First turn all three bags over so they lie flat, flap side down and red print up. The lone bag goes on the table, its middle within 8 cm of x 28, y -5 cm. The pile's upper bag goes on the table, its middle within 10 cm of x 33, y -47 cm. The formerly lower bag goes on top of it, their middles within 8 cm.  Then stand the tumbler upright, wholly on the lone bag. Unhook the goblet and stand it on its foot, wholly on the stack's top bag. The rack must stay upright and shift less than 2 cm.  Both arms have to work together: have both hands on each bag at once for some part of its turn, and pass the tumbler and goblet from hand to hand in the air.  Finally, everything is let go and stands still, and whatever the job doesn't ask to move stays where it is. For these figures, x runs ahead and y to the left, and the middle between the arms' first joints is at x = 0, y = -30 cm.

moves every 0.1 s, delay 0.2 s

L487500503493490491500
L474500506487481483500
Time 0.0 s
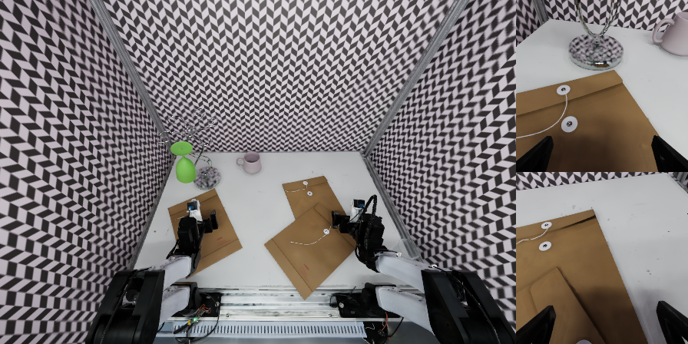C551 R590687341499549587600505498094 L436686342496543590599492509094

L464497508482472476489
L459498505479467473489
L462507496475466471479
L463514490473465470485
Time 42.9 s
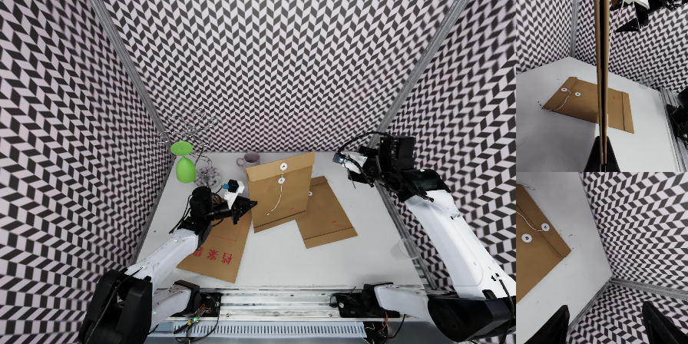C551 R579628364493566575526429565050 L495646331595514529531487406002

R484576535471488499471 L479522498548509517499
R482575532475487498480 L478529499550508516499
R480574531477486497500 L478539499549508515499
R477575529480484495500 L479545499550508516499
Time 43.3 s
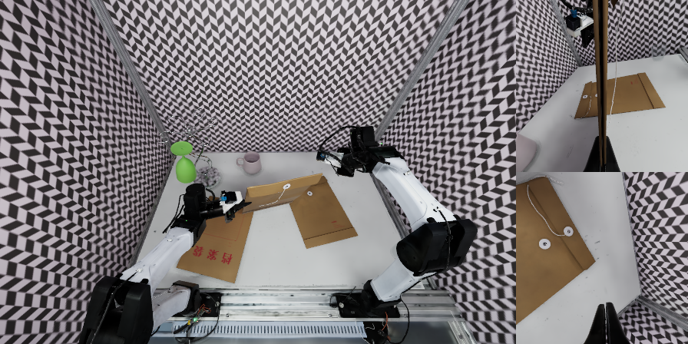C551 R574654381488585552518450585000 L487651333594517531522543412002

R473575528482483494500 L479542500552508515499
R468573523485481492500 L480533499554508515499
R467570519487481490500 L480526499555508516499
R469564515490482487500 L481515499555508516499
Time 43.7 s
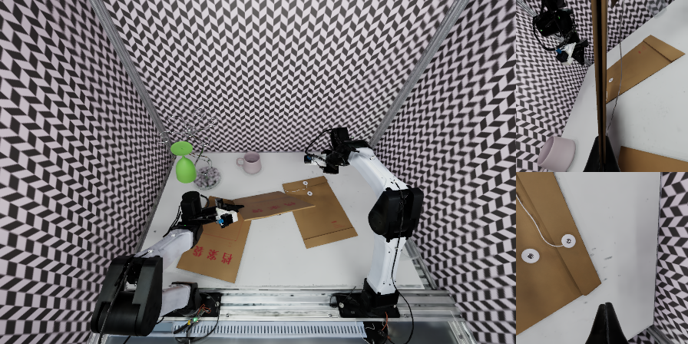C551 R567672393487591540504460591000 L481663335592517534510576436002

R471559513493483485500 L481510498555508517499
R484544503493488488500 L488507495538506512499
R496530495493493492500 L495507492522505507499
R506519490493497495500 L500507490508504503499
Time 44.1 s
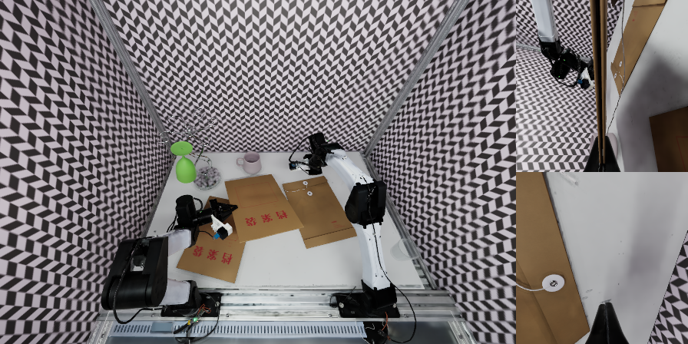C551 R554688401491593536482463591000 L474665337592513538492599487002

R508513491494499496500 L500509490501503500499
R508513491494499497500 L500510491497502499499
R508513491494500497500 L500510491495502499499
R506512492494500498500 L500509493495501499499
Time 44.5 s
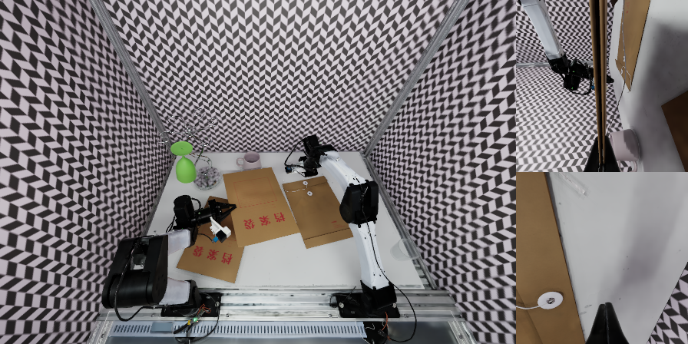C551 R554689400492593535480464591000 L474665336592511537490599495002

R505511493495500499500 L499506496496501499499
R504510496496500499500 L500505497496500499499
R503507498 L500503499497500499499
R501505499
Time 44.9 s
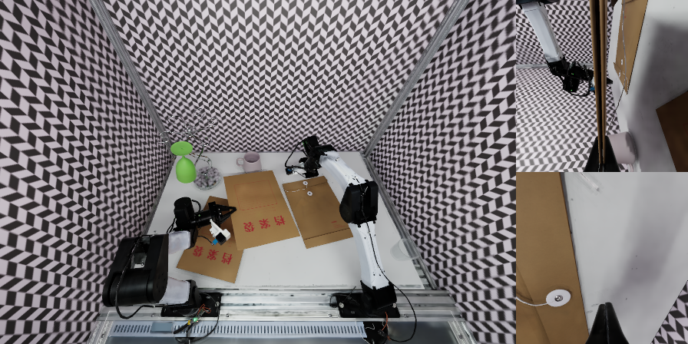C551 R555691398493595532479467592000 L474667335593512536490599493002

hold
R499498501
R499498501
R499498501
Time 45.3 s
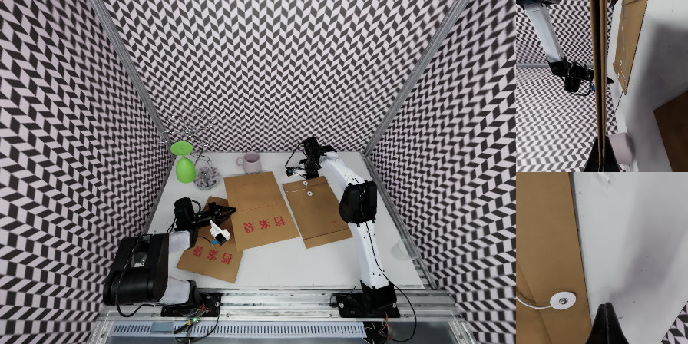C551 R556693398494595530479470593000 L474667335593512536491599491002

R499498501
R499498501
R499498501
R499498501
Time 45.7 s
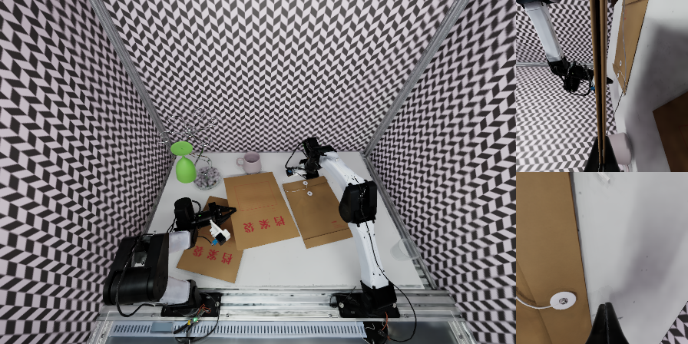C551 R556693398494595530479470593000 L474667335593512536491599491002

R499498501
R499498501
R498507502501501501500
R497516504501502501500
R497520503
R498521501
R499519500
R499518499
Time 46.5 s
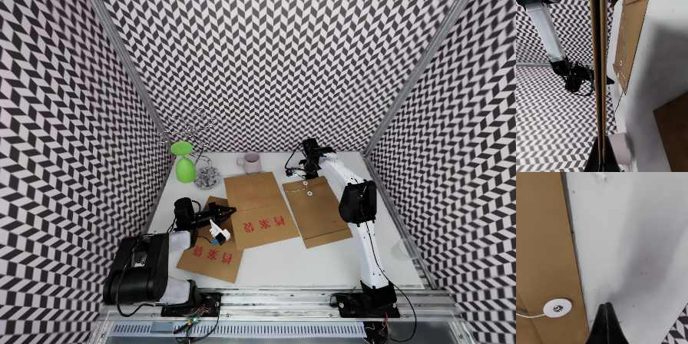C551 R556695399494595532479468592000 L474667335593512536491599491002

R499517499
R499517498
R500517496
R500516495497502500500
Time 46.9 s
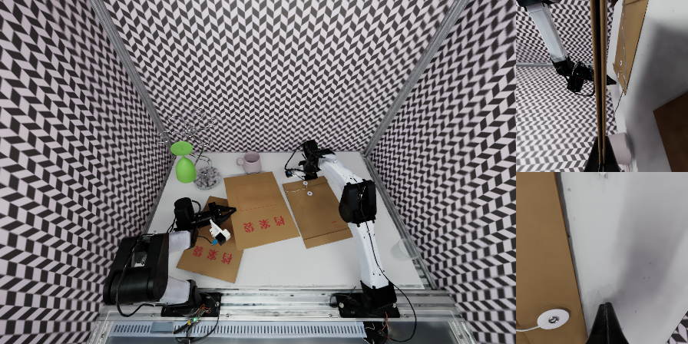C551 R556697400493594533479466592000 L474667335593512536491599491002

R501514493497502500500
R501511492
R502510487
R503508482
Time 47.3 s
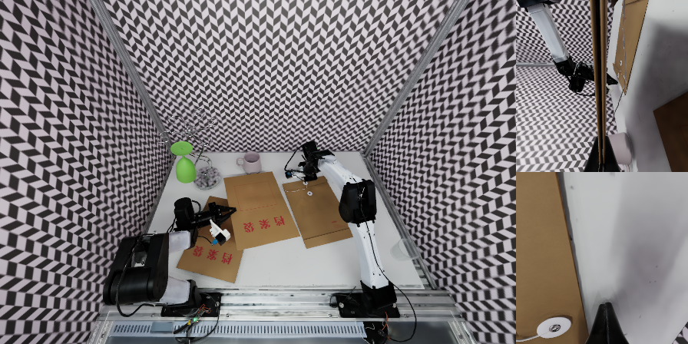C551 R556699399494594532480467592000 L474667335593512536491599491002

R505508472
R507507464496501499500
R508507456495501499500
R509507454495501499500
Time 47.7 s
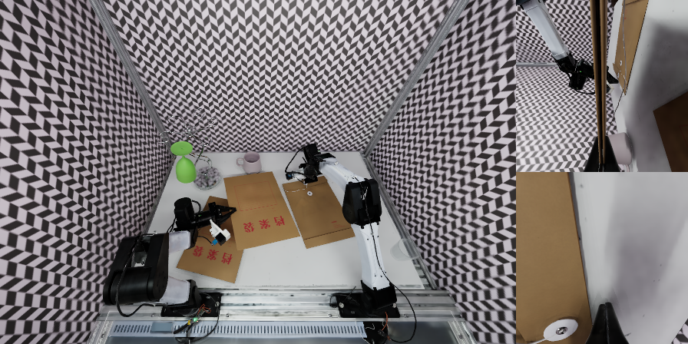C551 R557699396493593536480464591000 L474667335593512536491599491002

R509506454495501499500
R509506455495501499500
R506501467496501499500
R503496479496501499500
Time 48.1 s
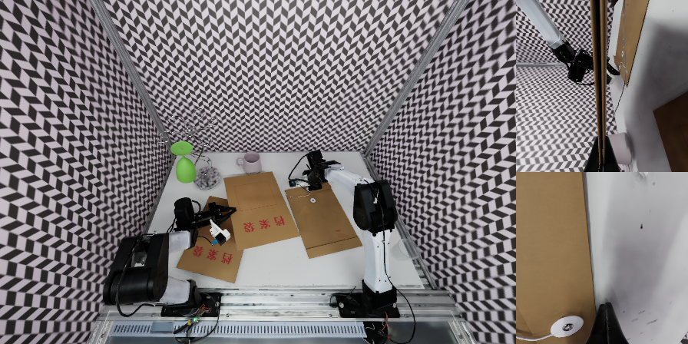C551 R560699383493594535480465591000 L474667335593512536491599491002

R500485487496501499500
R500475489496501499500
R494462484488501498540
R489451480482501497540
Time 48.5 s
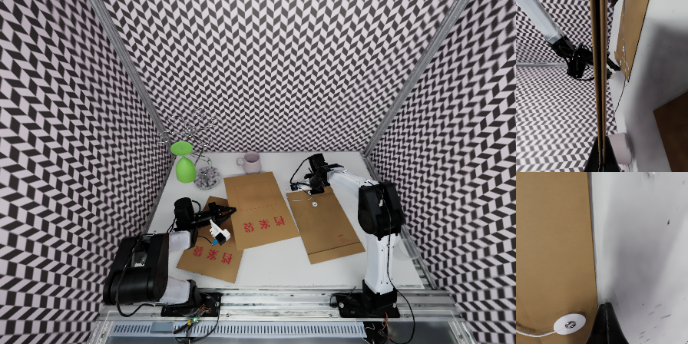C551 R561699380494595531480469593000 L474667335593512536491599491002

R483473470470501494540
R481514452457501490529
R490541444457501490522
R500542444464501491508
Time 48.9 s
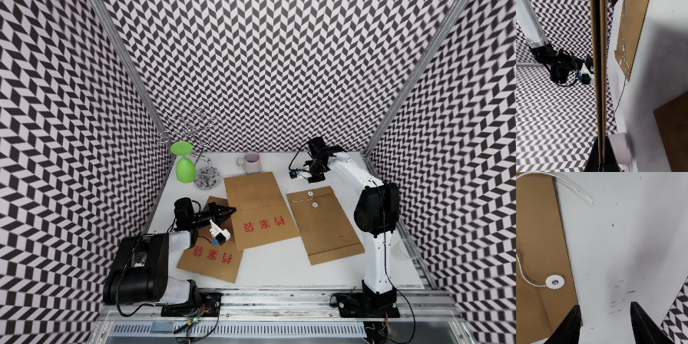C551 R554681385494597524480475595059 L474667335593512536491599491002

R507518454477502494500
R504495475489502498500
R501492486495502499500
R500492489496501500500
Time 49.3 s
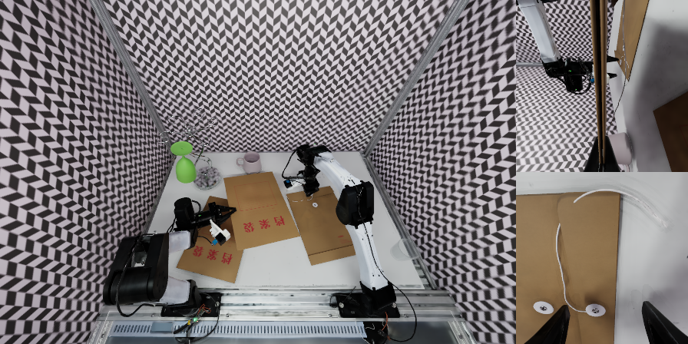C551 R554693373502600496479504598067 L474667335593512536491599491002

R500495491497501500500
R499496494
R498496497
R498496499
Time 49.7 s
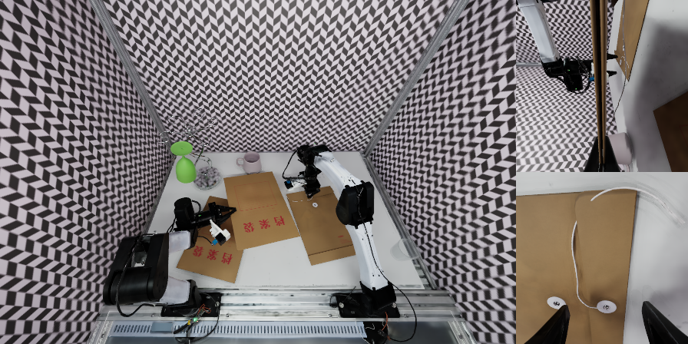C551 R555692371503600492480508598067 L474667335593512536491599491002

R498496500
R499497500
R499497500
R499497500
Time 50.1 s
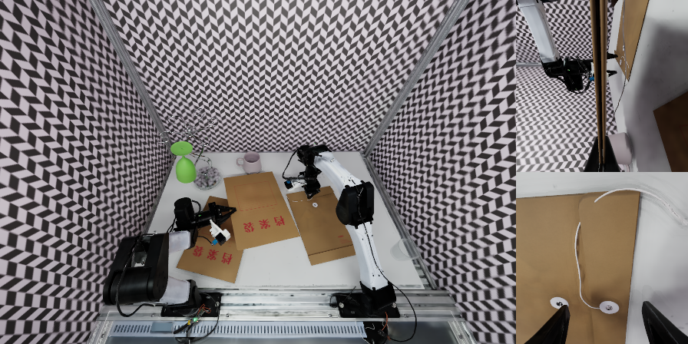C551 R555692371503600492481509598067 L474667335593512536491599491002

R499498501
hold
R499502500
hold
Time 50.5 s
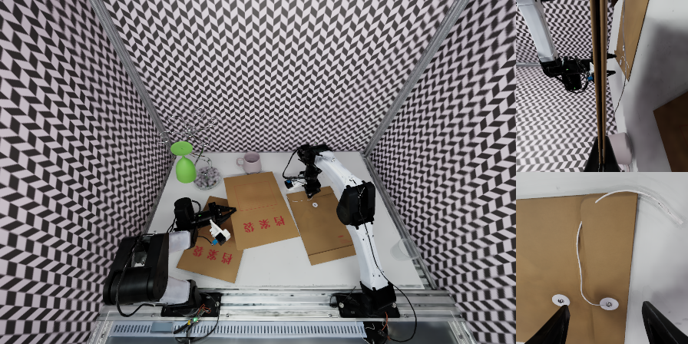C551 R554691371502600493481508598067 L474667335593512536491599491002

hold
hold
R500500502
hold
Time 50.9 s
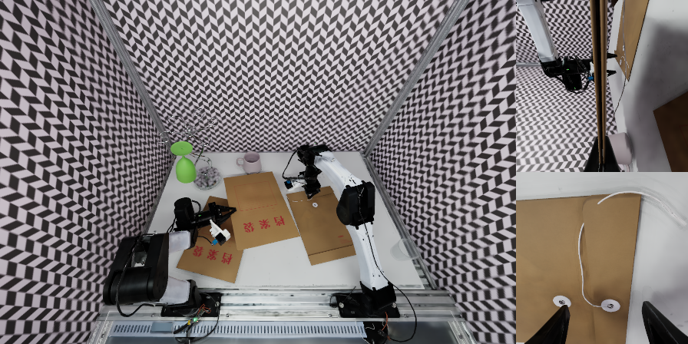C551 R554691370502600492480508598067 L474667335593512536491599491002

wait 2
R498508502
R497516503
R497521502
R498522501
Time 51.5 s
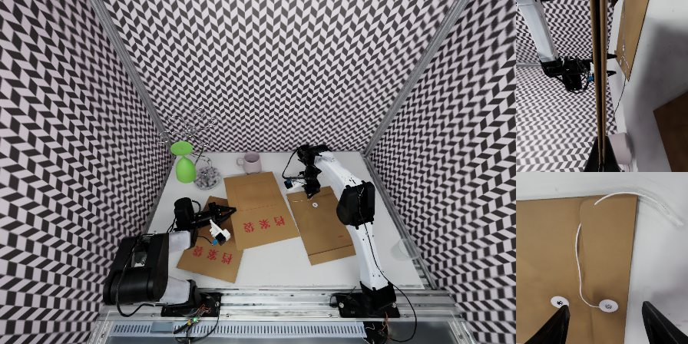C551 R554693371502600493480507598067 L474667335593512536491599491002

R499518502
R499514502
R499512502
R500513500
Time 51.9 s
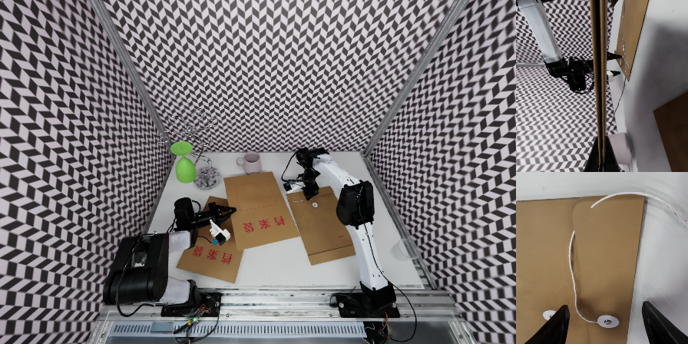C551 R554697371502600494480507598067 L474667335593512536491599491002

R500512500
R500512499
R500510499
R500508499
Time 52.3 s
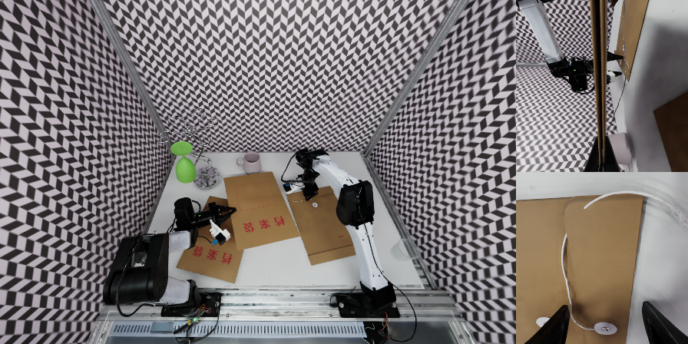C551 R554698371502600494480506598067 L474667335593512536491599491002

R500507499
R500506499
R500506499
R500506499
R500506499
R500506499
R500506499
R500506499
R500506499
R500506499
R500505499
R500505499
R500505500
R500505500
R500505499
R500505500
R500505499499500500488
R500505500499500500488
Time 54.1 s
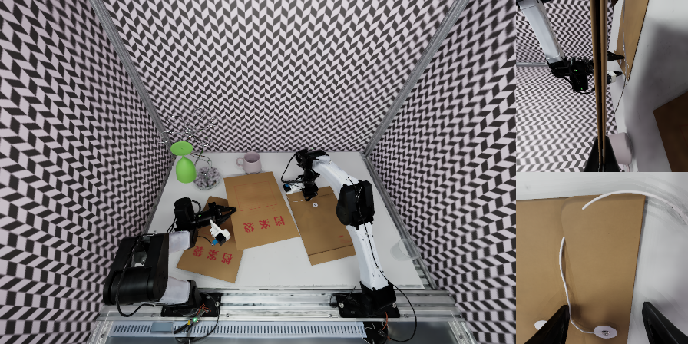C551 R554699371502600494480506598067 L474667335593512536491599491002

R501505498499500500478
R502505495497500499484
R502504493497500499491
R502504493497500499493
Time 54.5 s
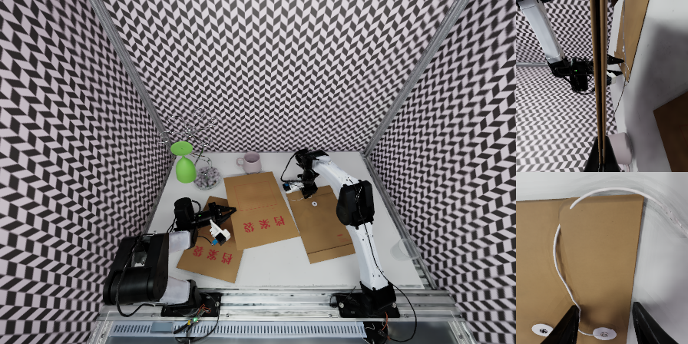C551 R553699373501600496480504598047 L474667335593512536491599491002

R502504494497500499493
R502504494497500499493
R502504494497500499490
R502504494497500499490
R502504494497500499504
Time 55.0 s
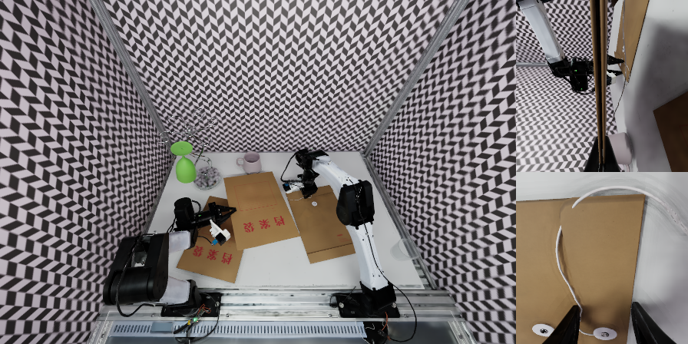C551 R553699373501600496480504598047 L474667335593512536491599491002

R502504494497500499500
R502504494497500499500
R502504494497500499490
R502504494497500499490
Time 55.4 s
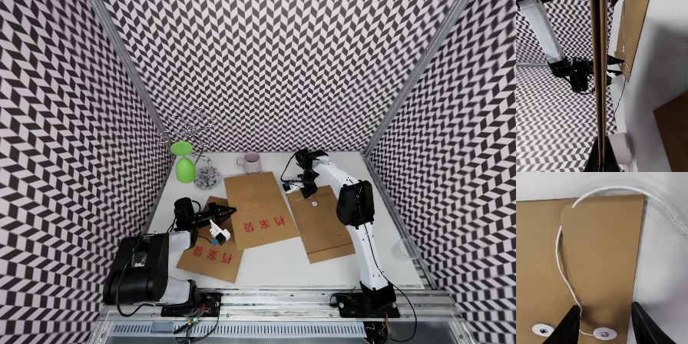C551 R553699373501600496480504598047 L474667335593512536491599491002

R502504494497500499504
R502504494497500499500
R502497494497500499500
R502489494497500499490
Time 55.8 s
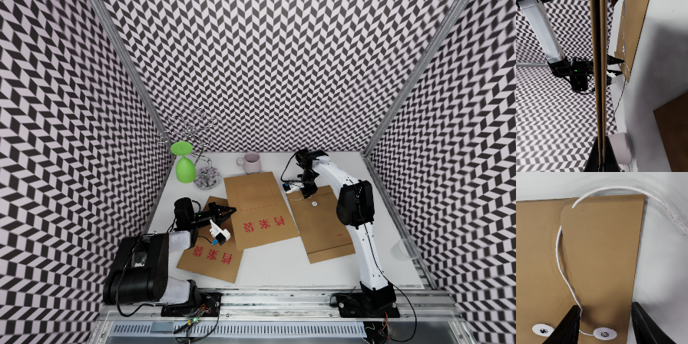C551 R553699373501600496480504598047 L474667335593512536491599491002

R502482493497500499490
R502475494497500499504
R503466490502500500500
R503457488507499501500
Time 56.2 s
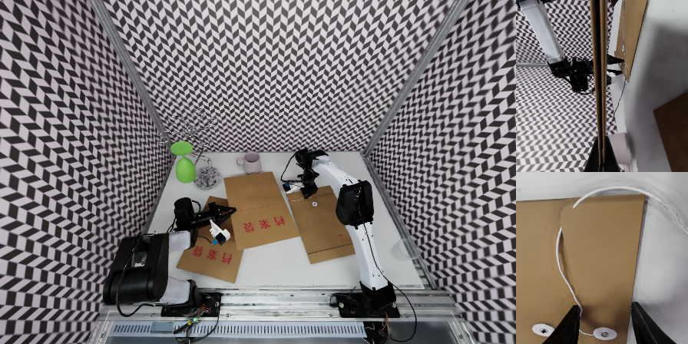C551 R553699371502600493480507598047 L474667335593512536491599491002

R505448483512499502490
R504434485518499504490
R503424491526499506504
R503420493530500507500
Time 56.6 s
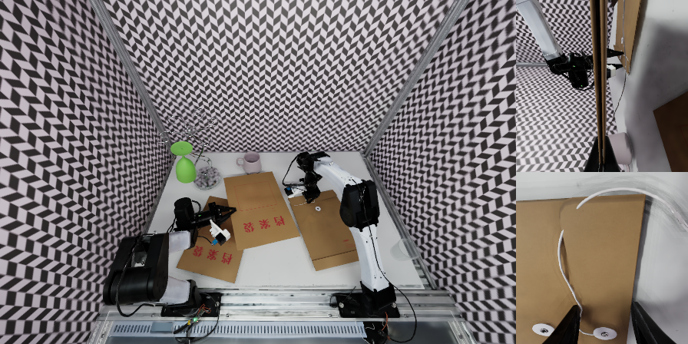C551 R555695362503599490480510597047 L474667335593512536491599491002

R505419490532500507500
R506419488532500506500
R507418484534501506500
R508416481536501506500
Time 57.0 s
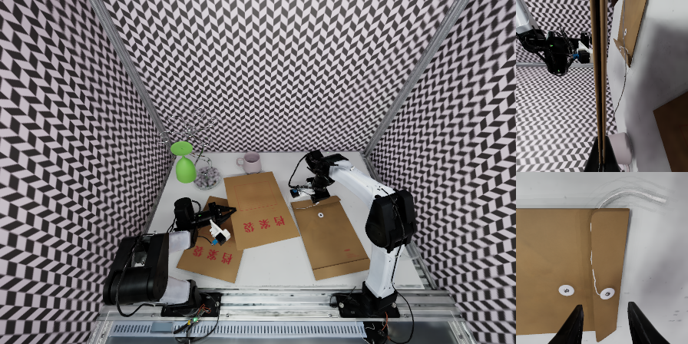C551 R557677353497599510478489597041 L474667335593512536491599491002

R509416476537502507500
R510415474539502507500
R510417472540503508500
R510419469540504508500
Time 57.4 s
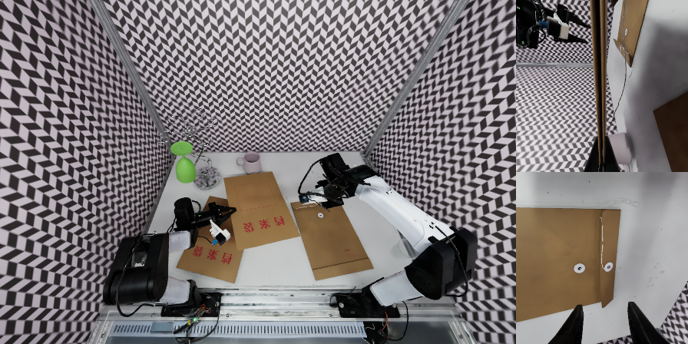C551 R559656339490591540478459588041 L474667335593512536491599491002

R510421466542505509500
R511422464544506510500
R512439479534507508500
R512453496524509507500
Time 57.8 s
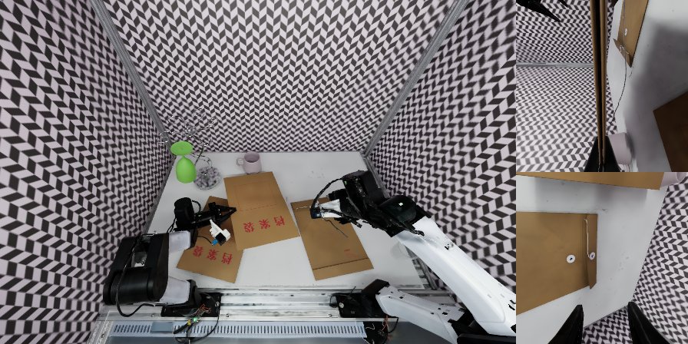C551 R559640324482572566478431569041 L474667335593512536491599491002

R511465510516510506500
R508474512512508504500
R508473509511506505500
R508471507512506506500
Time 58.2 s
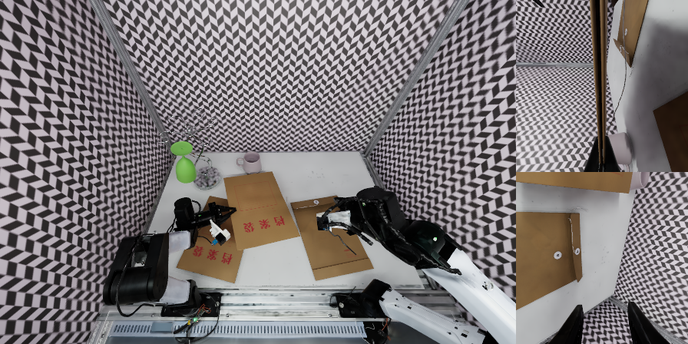C551 R560637323484568572480426565041 L474667335593512536491599491002

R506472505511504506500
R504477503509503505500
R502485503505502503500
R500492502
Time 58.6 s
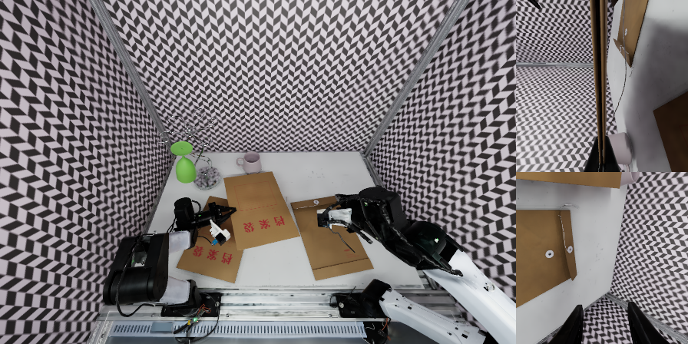C551 R561631324484560578486420558041 L474667335593512536491599491002

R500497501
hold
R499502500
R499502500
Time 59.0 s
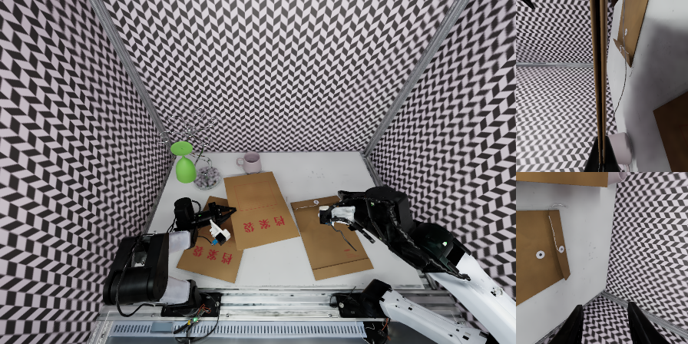C551 R562629325484558580488419557041 L474667335593512536491599491002

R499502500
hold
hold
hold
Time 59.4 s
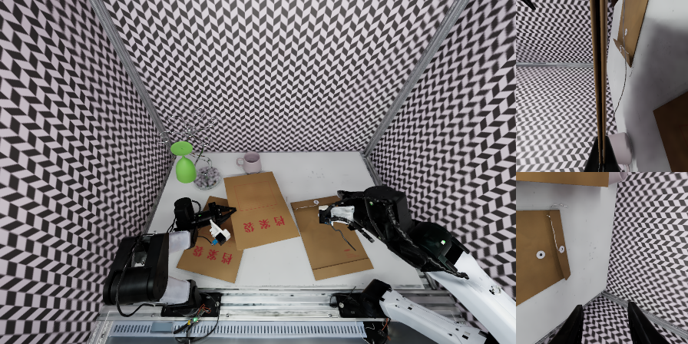C551 R561630325484559579487419557041 L474667335593512536491599491002

R507521509500500500508
R514541519
R518559526500500500490
R513562528502497501490
R507554531505494503482
R506550534508493503487
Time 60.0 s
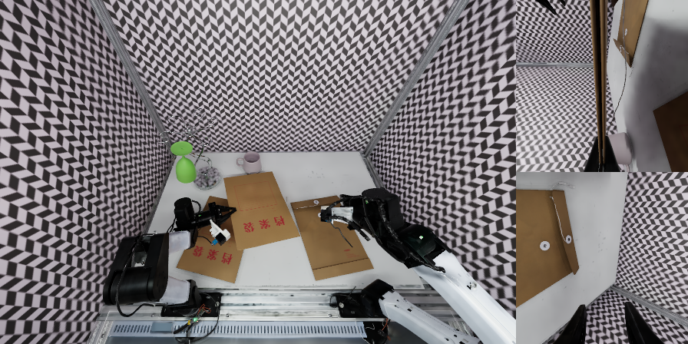C551 R571647331492563578491422562030 L474667335593512536491599491002

R506549536509493503493
R506550536510493502500
R506546536511493502500
R506541536513493502500
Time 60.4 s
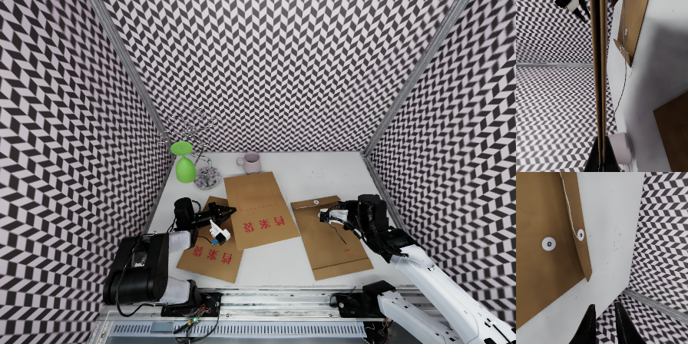C551 R577669339492563577493422563018 L474667335593512536491599491002

R506534534514494501500
R505528532515494501500
R499517526514494500500
R495510520513494500500
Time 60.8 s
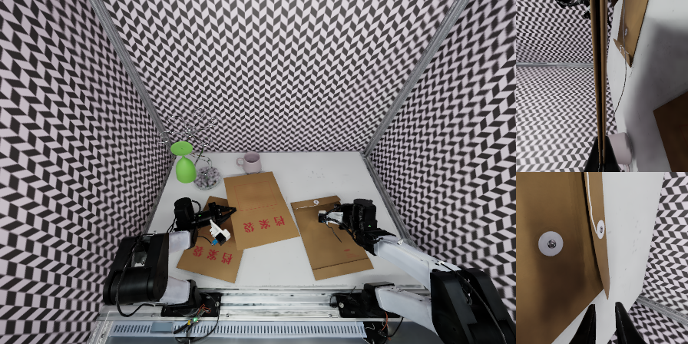C551 R582688348491561578494421561018 L474667335593512536491599491002

R492507514511494500500
R492511510508495500500
R493509504505496500500
R494504500503496500500
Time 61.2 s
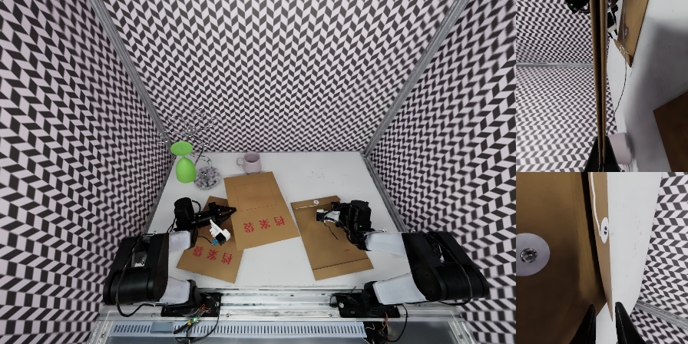C551 R582693354490555583493416554018 L474667335593512536491599491002

R495499498503496500500
R495501496502496500500
R495503495500496500500
R495505493499497500500
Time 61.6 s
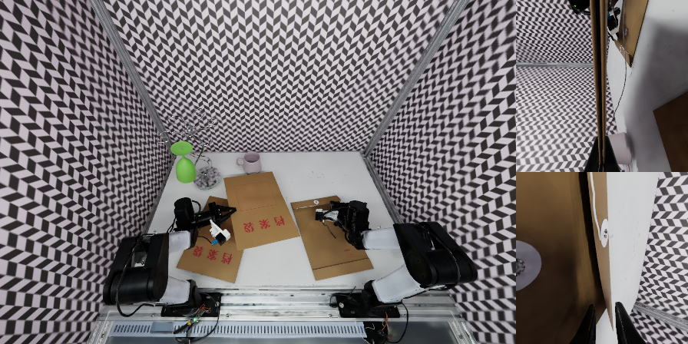C551 R582693356489552585493414551018 L474667335593512536491599491002

R496506494499497500500
R497505495
R498502498
hold
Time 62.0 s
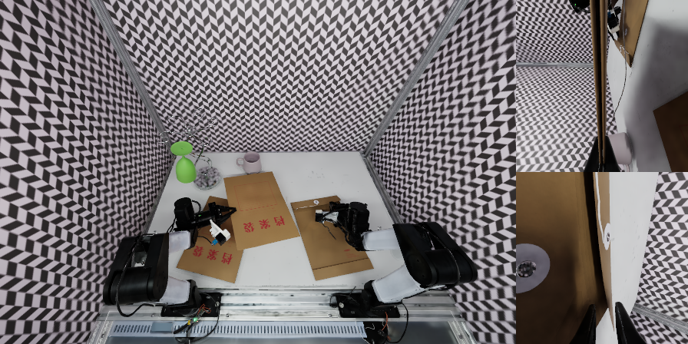C551 R581694354487552584492415551018 L474667335593512536491599491002

hold
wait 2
R500503503
R500504506
R499504511
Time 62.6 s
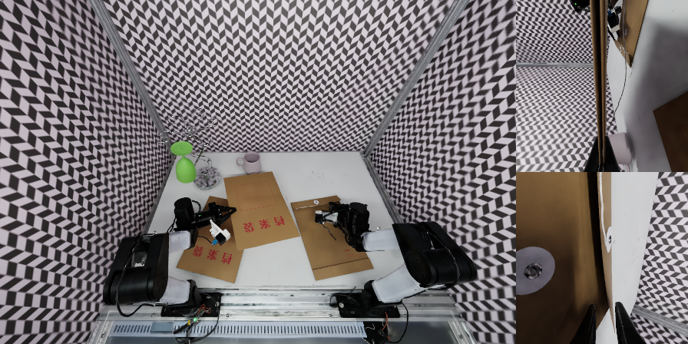C551 R581694354486552584492415551018 L474667335593512536491599491002

R498499516
R498495521
R498495522
R498495522
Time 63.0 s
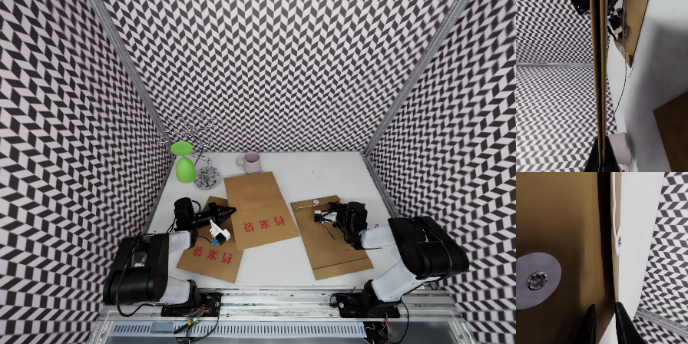C551 R580696357486553584491415552018 L474667335593512536491599491002

R498496522
R498498515
R499499508
R499500503
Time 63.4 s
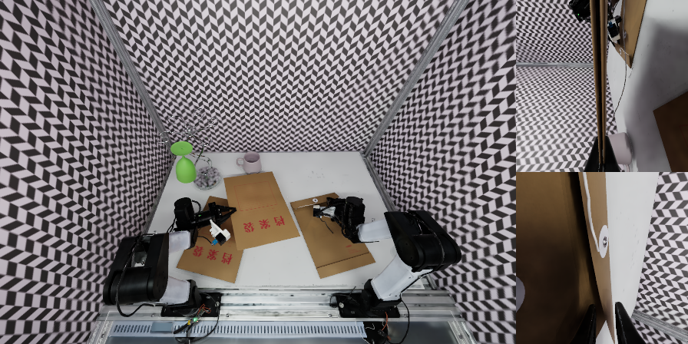C551 R580695363486551585492414550018 L474667335593512536491599491002

R499501502
R499500502
R499500502
R499500502
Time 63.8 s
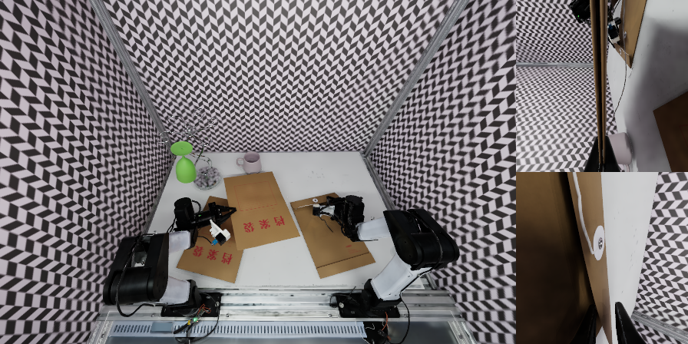C551 R580695363486551585492414551018 L474667335593512536491599491002

R500499502
hold
hold
hold
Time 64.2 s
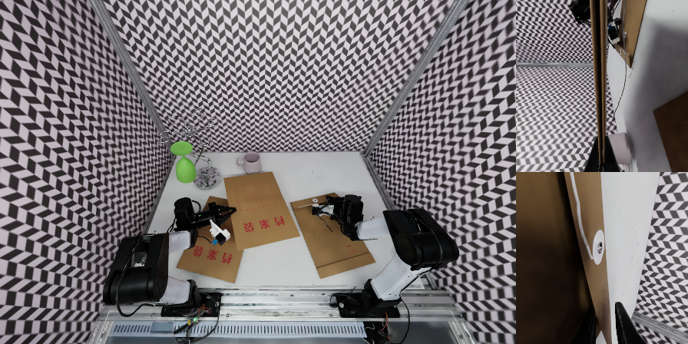C551 R580695364486552584492415552018 L474667335593512536491599491002

hold
hold
hold
hold
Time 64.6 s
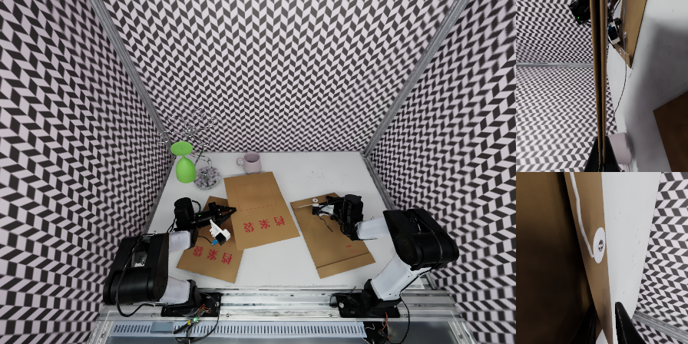C551 R580696364487553584492415552018 L474667335593512536491599491002

R500498501500498500492
R499497502500496500492
R499497502500494500486
R498496502501492499490
R498498500500493500500
R500505495497495500500
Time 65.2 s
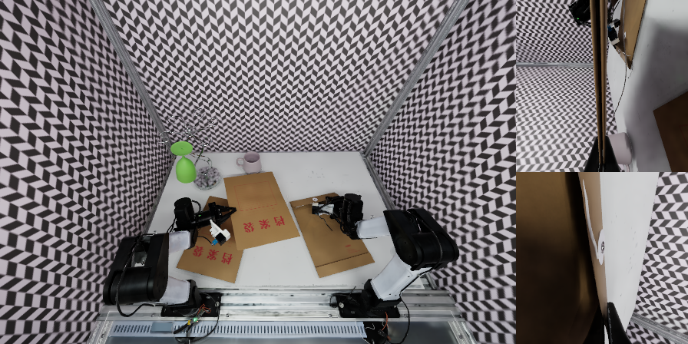C551 R579693366484550585490414549002 L474667335593512536491599491002

R500503497499497500500
R500502497
R500502498
R500502498
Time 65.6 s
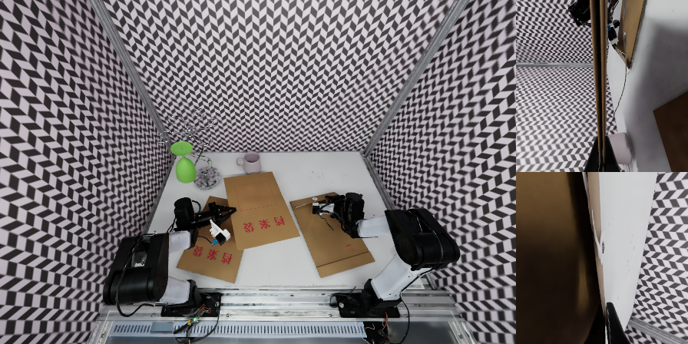C551 R579694365483552584489414551002 L474667335593512536491599491002

R500502498
R500502498
R500502498
R500502498
